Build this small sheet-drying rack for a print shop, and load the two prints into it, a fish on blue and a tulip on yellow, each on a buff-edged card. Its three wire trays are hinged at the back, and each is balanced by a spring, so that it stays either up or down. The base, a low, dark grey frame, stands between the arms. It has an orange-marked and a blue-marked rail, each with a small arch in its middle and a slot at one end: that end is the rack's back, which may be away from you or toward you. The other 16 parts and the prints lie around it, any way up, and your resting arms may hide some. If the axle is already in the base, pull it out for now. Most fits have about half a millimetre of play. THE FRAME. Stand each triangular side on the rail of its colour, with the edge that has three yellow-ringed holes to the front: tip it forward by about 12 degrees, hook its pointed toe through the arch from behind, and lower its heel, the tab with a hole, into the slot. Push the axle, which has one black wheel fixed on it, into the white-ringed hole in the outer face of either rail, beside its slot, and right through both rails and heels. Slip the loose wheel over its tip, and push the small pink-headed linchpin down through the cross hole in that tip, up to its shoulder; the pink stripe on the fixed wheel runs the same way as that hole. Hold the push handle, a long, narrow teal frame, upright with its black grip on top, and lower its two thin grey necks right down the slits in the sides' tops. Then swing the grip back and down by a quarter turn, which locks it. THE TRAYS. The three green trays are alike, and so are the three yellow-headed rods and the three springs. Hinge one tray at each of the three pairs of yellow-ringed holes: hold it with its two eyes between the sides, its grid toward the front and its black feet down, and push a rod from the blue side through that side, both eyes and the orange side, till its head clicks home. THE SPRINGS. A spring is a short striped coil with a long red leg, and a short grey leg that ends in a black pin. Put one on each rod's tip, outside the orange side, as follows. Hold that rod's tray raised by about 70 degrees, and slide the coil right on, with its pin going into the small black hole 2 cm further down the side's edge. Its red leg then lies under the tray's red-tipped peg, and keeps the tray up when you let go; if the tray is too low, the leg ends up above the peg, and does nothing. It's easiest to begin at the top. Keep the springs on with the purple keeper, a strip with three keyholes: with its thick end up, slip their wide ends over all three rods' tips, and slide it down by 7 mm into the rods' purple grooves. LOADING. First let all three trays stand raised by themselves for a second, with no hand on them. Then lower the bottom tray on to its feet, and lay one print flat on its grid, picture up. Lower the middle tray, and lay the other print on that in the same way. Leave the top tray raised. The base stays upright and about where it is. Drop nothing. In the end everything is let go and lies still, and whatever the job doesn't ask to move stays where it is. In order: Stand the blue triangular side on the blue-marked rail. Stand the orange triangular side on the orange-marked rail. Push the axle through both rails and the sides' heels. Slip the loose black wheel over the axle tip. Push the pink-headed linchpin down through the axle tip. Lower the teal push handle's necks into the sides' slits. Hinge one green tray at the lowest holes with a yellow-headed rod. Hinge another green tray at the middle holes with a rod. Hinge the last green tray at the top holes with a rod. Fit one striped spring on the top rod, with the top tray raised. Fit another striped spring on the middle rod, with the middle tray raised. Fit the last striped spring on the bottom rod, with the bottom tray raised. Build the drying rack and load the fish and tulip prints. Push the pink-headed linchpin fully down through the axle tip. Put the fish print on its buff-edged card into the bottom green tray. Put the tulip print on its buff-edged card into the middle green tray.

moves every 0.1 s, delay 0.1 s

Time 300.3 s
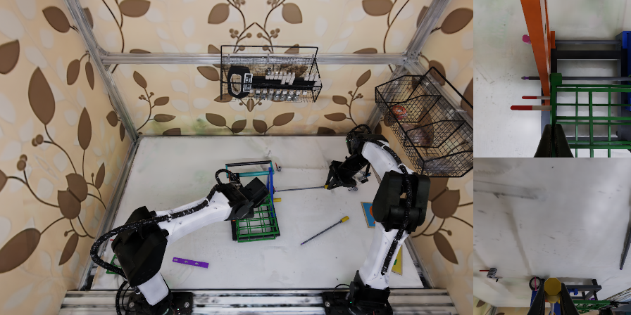C551 R588703381465593497511501401013 L499698354496590544599500511003

L500502508
L500502509
L500502510
L500502509
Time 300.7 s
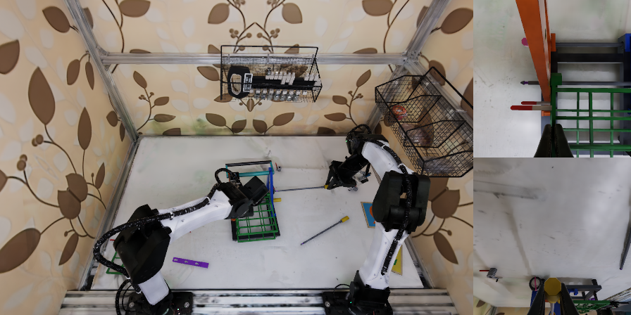C551 R588703381465593497511501401013 L499699356495590544599500511003

L500502508
L500502508
L500502507500500500497
L500502505
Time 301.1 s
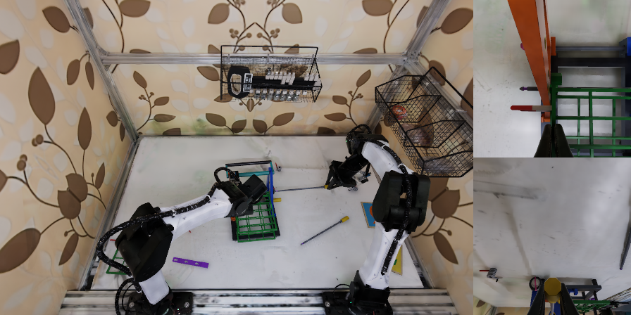C551 R588703381465593497511501401013 L499700357495590544599500511003

L500500503
L501497503
L501496503
L501496503
